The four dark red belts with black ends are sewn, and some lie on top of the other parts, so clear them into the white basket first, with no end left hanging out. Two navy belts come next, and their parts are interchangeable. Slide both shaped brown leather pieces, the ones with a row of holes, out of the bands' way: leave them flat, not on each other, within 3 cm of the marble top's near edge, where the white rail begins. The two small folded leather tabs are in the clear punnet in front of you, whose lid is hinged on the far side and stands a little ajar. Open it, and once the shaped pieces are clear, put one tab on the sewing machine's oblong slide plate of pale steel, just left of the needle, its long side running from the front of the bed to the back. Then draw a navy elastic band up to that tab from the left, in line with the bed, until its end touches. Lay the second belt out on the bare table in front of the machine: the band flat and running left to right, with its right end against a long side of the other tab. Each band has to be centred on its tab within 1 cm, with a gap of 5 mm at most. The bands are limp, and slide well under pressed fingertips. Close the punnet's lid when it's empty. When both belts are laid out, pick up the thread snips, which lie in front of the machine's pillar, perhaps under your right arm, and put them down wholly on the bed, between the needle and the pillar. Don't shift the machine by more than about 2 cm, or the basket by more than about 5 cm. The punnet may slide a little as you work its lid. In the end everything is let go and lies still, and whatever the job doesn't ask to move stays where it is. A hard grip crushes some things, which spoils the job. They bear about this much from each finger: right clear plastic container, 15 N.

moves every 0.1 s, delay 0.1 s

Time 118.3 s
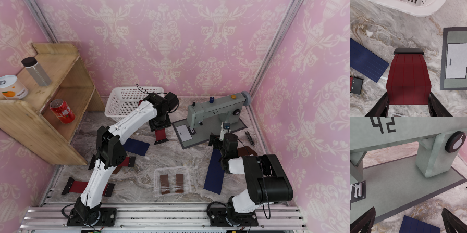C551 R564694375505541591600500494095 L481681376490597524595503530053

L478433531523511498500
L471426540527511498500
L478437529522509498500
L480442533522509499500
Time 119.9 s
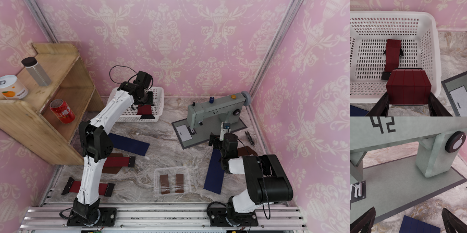C551 R564694375505541591600500494095 L460672416500581559600500499053

L494481536516507497500
L494484539517507497500
L495483532515506497500
L495494526512505498500
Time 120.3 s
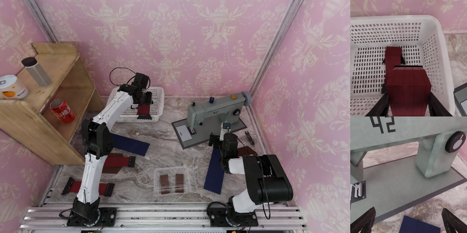C551 R564694375505541591600500494095 L458678423504579562600500494053

L497501520509506499500
L499506518508507499500
L499497518509506499500
L499498522510505499500
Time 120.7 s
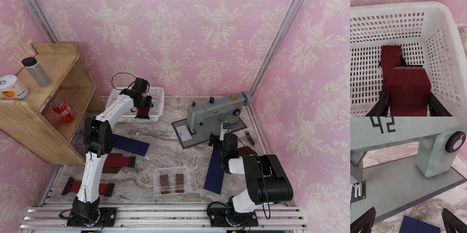C551 R564694375505541591600500494095 L457690425505581558599501489053

L501498526511504498500
L502500529511504498500
L501493524510503497500
L500488524511502497500
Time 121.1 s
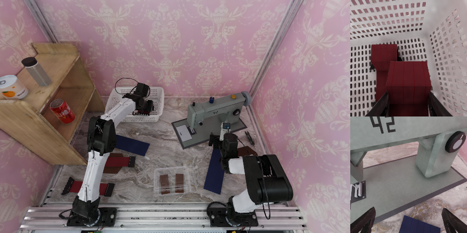C551 R564694375505541591600500494095 L458702427506582556599502486053

L501478525513501497500
L501474527514501496500
L501476526513501497500
L501475525513500497500
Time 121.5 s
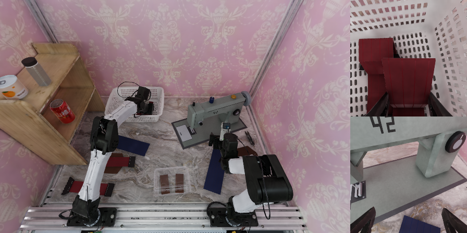C551 R564694375505541591600500494095 L458707430507582557599501485053

L500474523512500497500
L500472522512500497500
L500470522512500497500
L500468523512500497500
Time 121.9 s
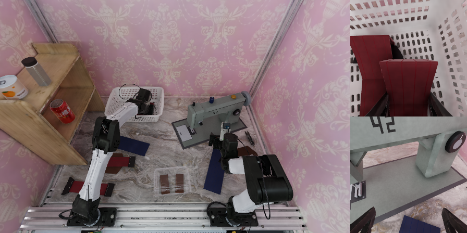C551 R564694375505541591600500494095 L458711431507582557599502485053

L501468523512500497500
L500465522512500497500
L500463520512500497500
L499461520512500497500
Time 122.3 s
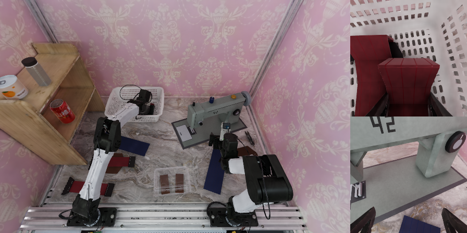C551 R564694375505541591600500494095 L458713432507582557599502485053

L499461520512500497500
L499461520512500497500
L499461519512500497500
L500464517511500497500
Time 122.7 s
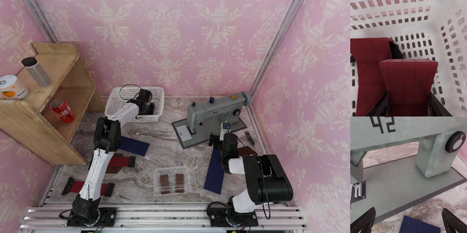C551 R564694375505541591600500494095 L458711433508580559599501486053

L500470512509501498500
L501475507506501498500
L502478504505501499500
L502481502503500499500
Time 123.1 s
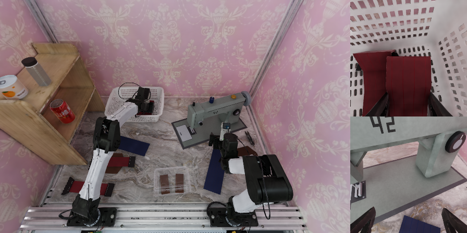C551 R564694375505541591600500494095 L458708436509577563599501485053

L501484501
L501491500
L501499498
L500504498
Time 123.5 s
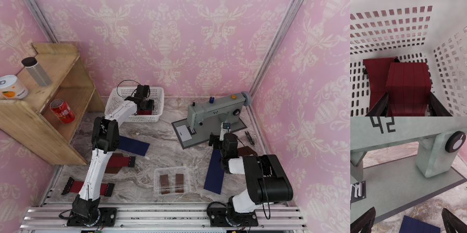C551 R564694375505541591600500494095 L458703437510575566599500485053

L500505498
L500505498
L500505498
L500505498
L500504498
L500504499
L499504499
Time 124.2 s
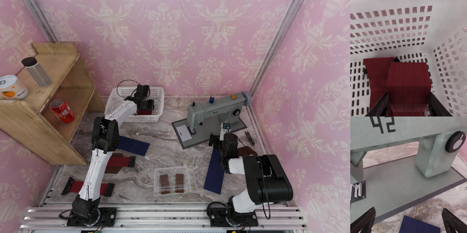C551 R564694375505541591600500494095 L458703437510575565599500485053

L499503500
L500503500
L500503500
L500503500
L499503500
L500503500
L500503500
L500503500500500500529
L500503500500500500529
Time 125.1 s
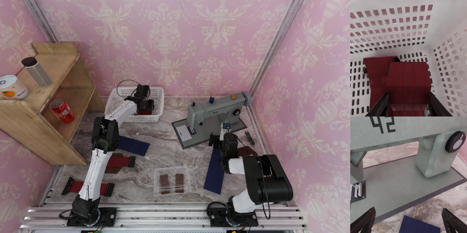C551 R564694375505541591600500494095 L458703437510575565599500485064

L500503500500500500518
L500503500
L500503500
L500503500
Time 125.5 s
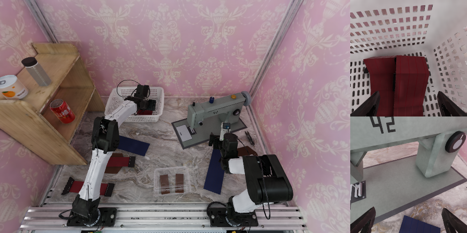C551 R564694375505541591600500494095 L458703437510575565599500485081

L499487491
L497472481
L495458473498504501500
L495438472499507500500
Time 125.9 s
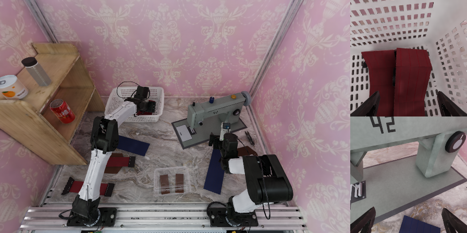C551 R564694375505541591600500494095 L457701431509578562599501485081

L493438470498514500500
L491455461493520502500
L485479453488523504500
L481494449486524506500
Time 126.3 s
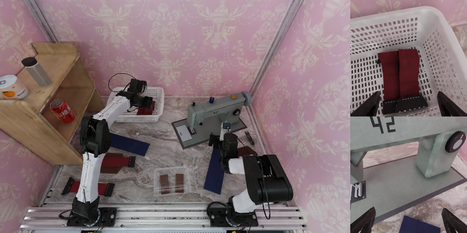C551 R564694375505541591600500494095 L454686425516578560596501473081

L486499456487520505500
L488496455489521504500
L489492454491522504500
L489491457492520503500
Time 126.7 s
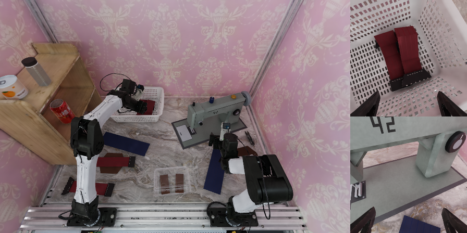C551 R564694375505541591600500494095 L448687411522587545589502454081

L487490456492520504500
L486491455492522504500
L489495457492519504500
L487497455492520504500
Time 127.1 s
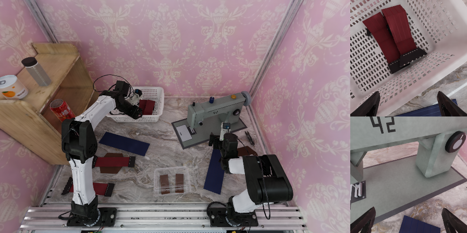C551 R564694375505541591600500494095 L443686402524590537581502442081

L486498452492522505500
L488498457492519504500
L487498456492520504500
L487500454493521505500
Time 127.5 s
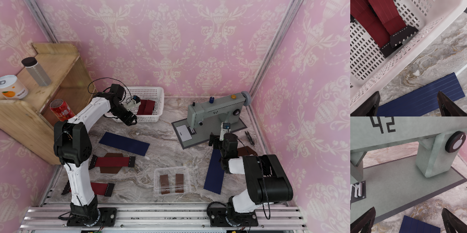C551 R564694375505541591600500494095 L439687393524593527571503429081

L488502456493519504500
L487503454493520505500
L485503455493521505500
L486503458493519505500
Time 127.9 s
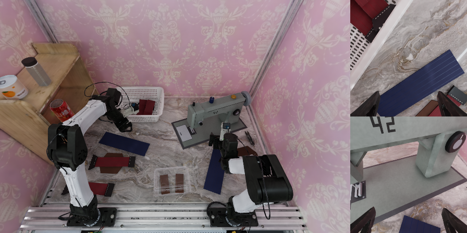C551 R564694375505541591600500494095 L434690382522596518557502418081

L484504456493520506500
L483506454494521507500
L484505457495518506500
L483505456495519507500
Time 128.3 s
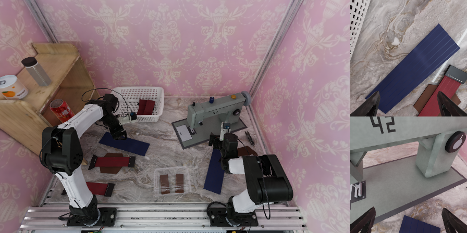C551 R564694375505541591600500494095 L429693371518598510542501409081

L482505456495520508500
L484505460495518507500
L483505459495519508500
L482505460496518508500
